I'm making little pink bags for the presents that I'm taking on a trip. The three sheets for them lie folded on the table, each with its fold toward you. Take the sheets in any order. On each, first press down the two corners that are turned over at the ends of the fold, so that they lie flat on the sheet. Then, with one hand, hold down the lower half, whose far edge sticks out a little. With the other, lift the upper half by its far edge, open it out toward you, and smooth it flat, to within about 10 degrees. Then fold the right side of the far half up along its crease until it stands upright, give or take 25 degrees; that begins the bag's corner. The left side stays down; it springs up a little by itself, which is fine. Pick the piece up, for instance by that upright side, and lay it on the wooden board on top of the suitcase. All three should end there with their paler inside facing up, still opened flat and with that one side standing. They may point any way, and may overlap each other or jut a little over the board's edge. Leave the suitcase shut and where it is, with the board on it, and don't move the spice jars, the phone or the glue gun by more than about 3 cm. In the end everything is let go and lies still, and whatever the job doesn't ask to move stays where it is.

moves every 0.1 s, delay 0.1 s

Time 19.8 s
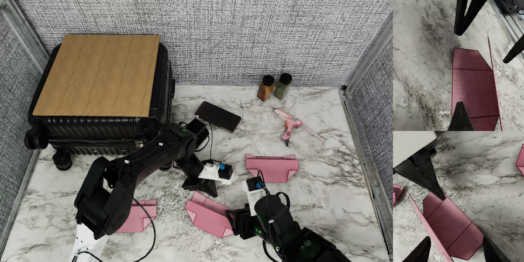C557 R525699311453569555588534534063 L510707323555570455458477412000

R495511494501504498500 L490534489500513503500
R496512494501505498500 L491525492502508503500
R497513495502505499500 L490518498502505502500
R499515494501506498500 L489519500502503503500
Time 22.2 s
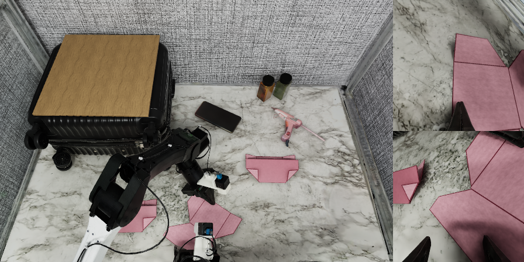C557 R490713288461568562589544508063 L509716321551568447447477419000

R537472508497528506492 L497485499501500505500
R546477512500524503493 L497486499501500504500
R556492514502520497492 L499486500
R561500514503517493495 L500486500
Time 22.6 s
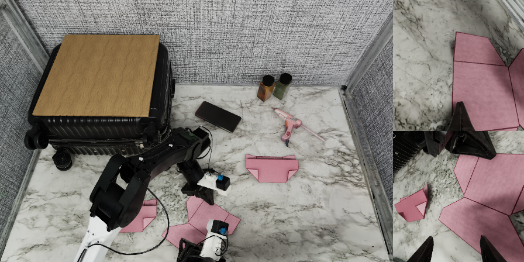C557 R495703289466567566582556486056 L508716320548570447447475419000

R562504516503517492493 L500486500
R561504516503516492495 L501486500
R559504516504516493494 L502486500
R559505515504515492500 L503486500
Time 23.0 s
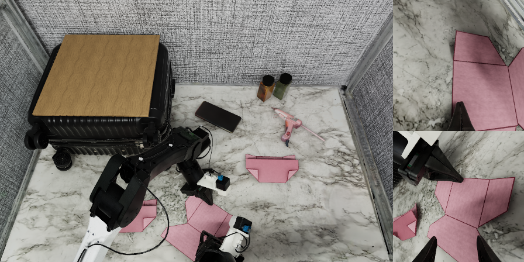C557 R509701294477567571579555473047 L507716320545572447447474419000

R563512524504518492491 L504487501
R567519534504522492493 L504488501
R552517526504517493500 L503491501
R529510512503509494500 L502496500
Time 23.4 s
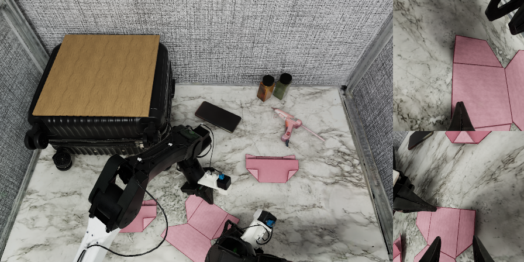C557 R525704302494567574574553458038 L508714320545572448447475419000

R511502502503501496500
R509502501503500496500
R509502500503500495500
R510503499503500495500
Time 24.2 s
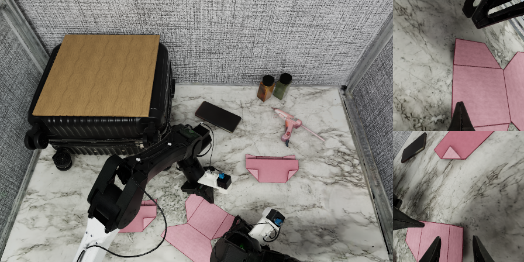C557 R530705304499565576573552456038 L508713320546572448447475419000

R502501499
R501501499 L500502500
R501501499 L500502500
L500502500
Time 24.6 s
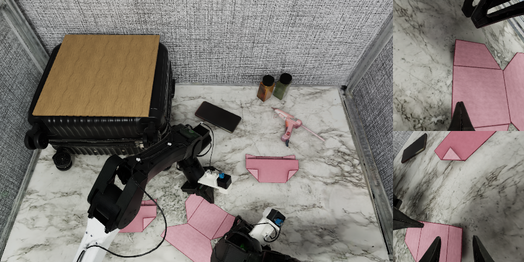C557 R530705304500565576574552457038 L508712320547572448447475419000

L500502500
L500502500
hold
L500502500
R491511493501499501500 L493509500
R483522487 L487516500
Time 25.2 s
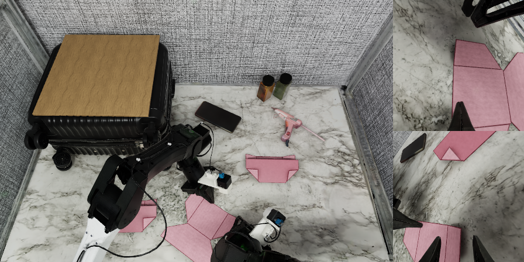C557 R530706304500565576575551457038 L508713320547572448447476419000

R484526490501499501495 L487520500
R488521499501502503495 L489519503
R488509508502504506500 L492515507
R484503512503503506500 L492515507
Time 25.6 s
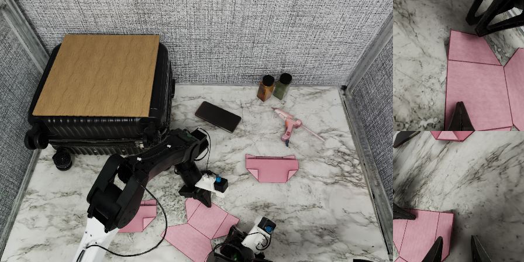C557 R527713300499566575578547460034 L506716319547570446447473419000

R483499514503503505500 L492515507
R480495515502503505500 L492515507503501502500
R480492514501502504500 L492515507503501502500
R481489513501501504500 L492515507503501502500
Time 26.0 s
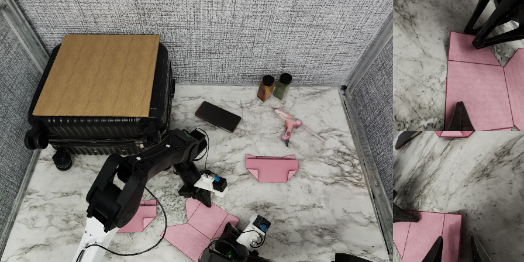C557 R523714303500564577577549459034 L506716319548569446447474419000

R482488513 L492515506503500502500
R482488513 L492515506503500503500
R482490513 L493515505503501503500
R483493512 L493514504503501504500
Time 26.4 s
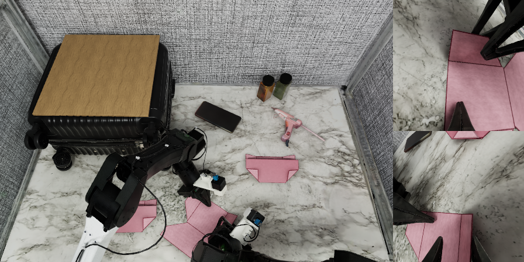C557 R518710306498563578575552459034 L506716319550568446447475419000

R488498509 L493514504503501504500
R490500507 L493513503503501505500
R495492503498500500504 L496499502502501505500
R499484500 L498486501502501505500
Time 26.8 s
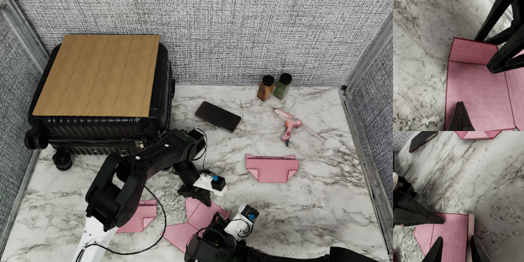C557 R515709308499563578575552460034 L506716319550568446447475419000

R510473494498500501505 L499471494503493503500
R520464488 L499457485502485500500
R538468496491497499511 L502451483504474496500
R555480506484494495510 L511447492507466490500
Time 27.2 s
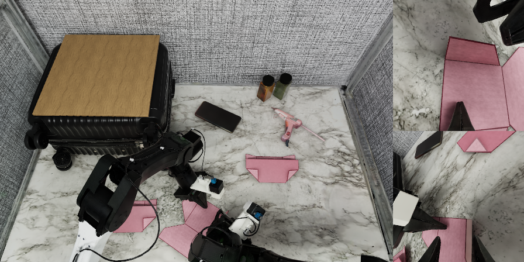C557 R518699307497562578574554460042 L502715316549572451454474415000

R564497523477490490514 L521449500510461485500
R560509531474484488509 L527452502511459483500
R546515537472478489514 L530457500511459482514
R534512541472474493510 L531458500511458481510
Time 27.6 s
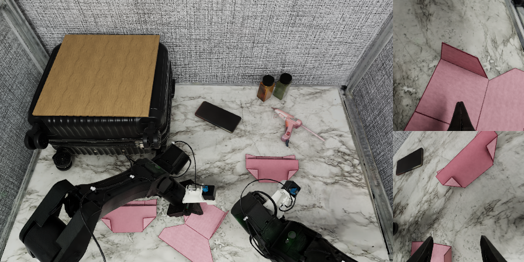C557 R542695317505576565575540448059 L500709310563575479487484402001

R524505548474472497514 L532458502512458480519
R522503551476472499510 L531458503513457479510
R523505552476473500507 L530459504514456478518
R526506552476475500500 L527460503514455477512
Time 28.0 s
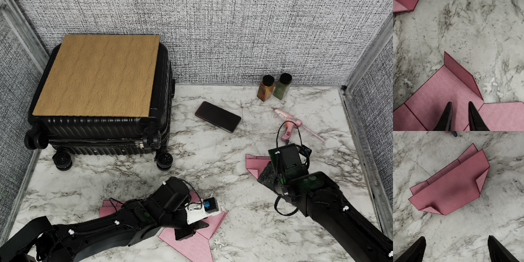C557 R557698334504591541585519451076 L505708304568571514523498403024

R529507551476477500500 L526462505514454476518
R532507549476478499500 L525463507514453475512
R528507539475480499500 L523466514514453475514
R524508528474481499500 L517474517512452476508
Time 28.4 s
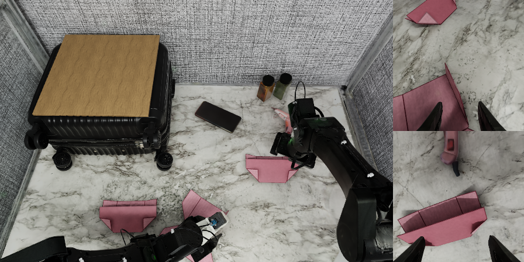C557 R569699356502598520593505464077 L511707300562560550557509418046

R512507507479486500500 L512473518509464479500
R503506491485491502500 L510466517506477480500
R499503482489496503500 L508465512504487483500
R498501489494499503500 L511471506502494486500
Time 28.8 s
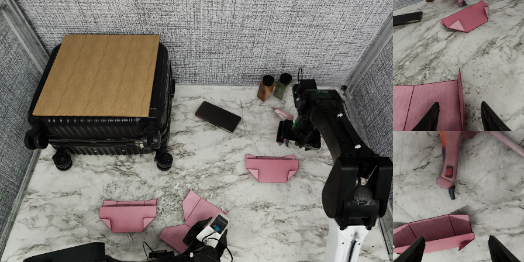C557 R574701363504600504597498476077 L512707303547549574580511441051

R498501497497500503500 L513474502500498488500
R498501501499500503500 L515476500500500489500
R498501502500501503500 L513479499500501490500
R499503501 L509484498500501493500
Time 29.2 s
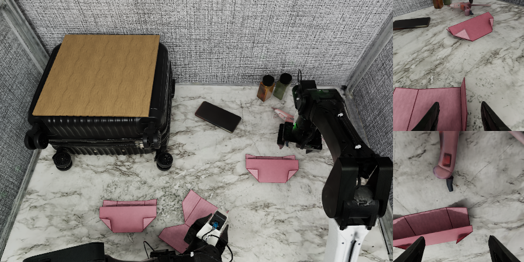C557 R574700361503600501597497477077 L513704305546545577584507446051

R499503501 L506490498499501496500
R500503501 L504495498
R499502501 L502500498
L499504498
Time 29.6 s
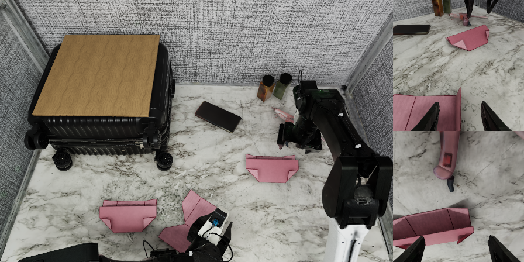C557 R574701361502600500597498477077 L515700306549541577584501446051

L499505498
L499505498
L499504498
L499503499
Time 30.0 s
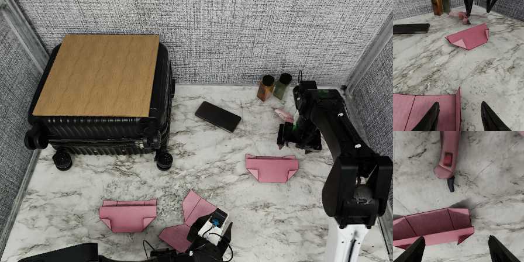C557 R574701361501600500597499477077 L515700305549542576584502446051

hold
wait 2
L500511502501499500500
L500523504501497500500
L500533508501497500486
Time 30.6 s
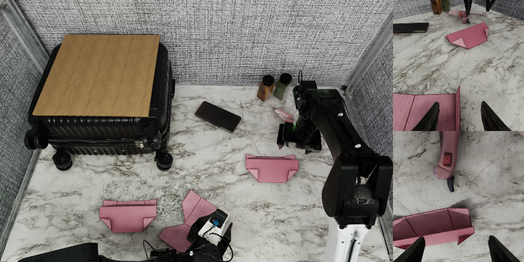C557 R574701361501600500597499476077 L516701305549543576584501445051

L499540510500497501486
L497528510501497499479
L496517509501497497486
L497508507501498497468
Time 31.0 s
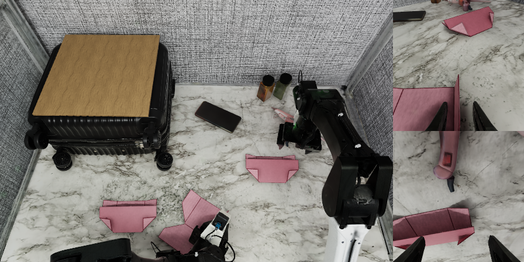C557 R574701361501600500597499476077 L516712306547545576584504446028

L497505505501499498475
L496506504501499499492
L495508503
L495509503
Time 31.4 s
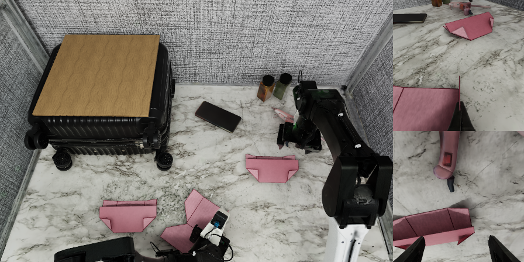C557 R574701361501600500597499476077 L516711307548542577584501446000

L495509503
L495500503496499504500
L496492503492499507500
L495472504492496508500
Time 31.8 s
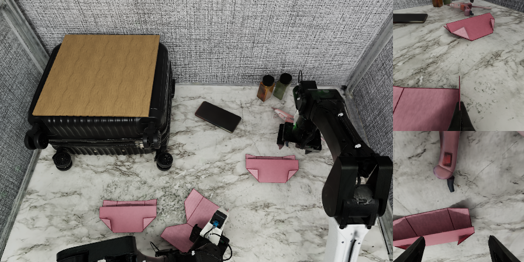C557 R574701361501600500597499476077 L516711308548543577585501447000

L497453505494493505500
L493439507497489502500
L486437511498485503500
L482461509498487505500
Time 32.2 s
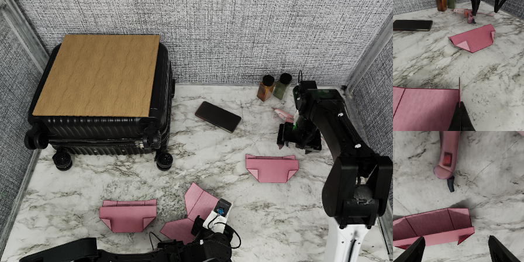C557 R574701361501600500597499476077 L517696310543547577587499452000

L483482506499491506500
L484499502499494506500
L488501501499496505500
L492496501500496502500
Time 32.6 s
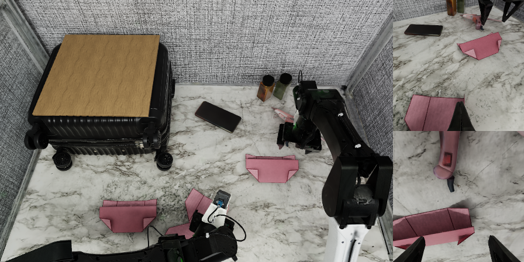C557 R574701361501600500597499476077 L515690312537549579590501457000

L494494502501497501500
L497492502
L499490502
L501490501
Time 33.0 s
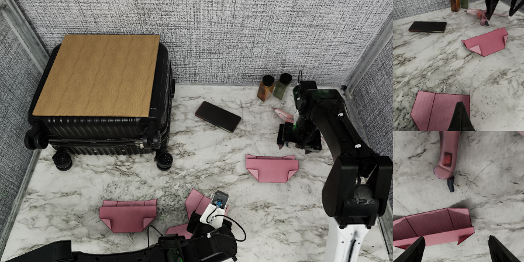C557 R574701361501600500597499476077 L512691312533551579591504459000

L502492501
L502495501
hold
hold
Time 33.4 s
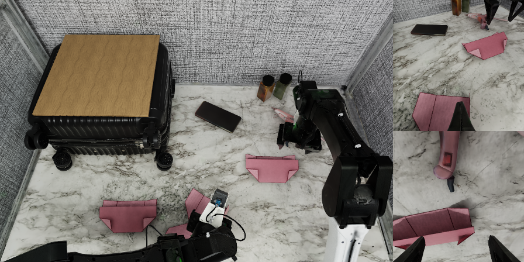C557 R574701361501600500597499476077 L513689312533550580592503460000

hold
L502506497500502499526
L503512494501503499526
L504523489501504499538
L504535484501505501521
L505542482501506502511
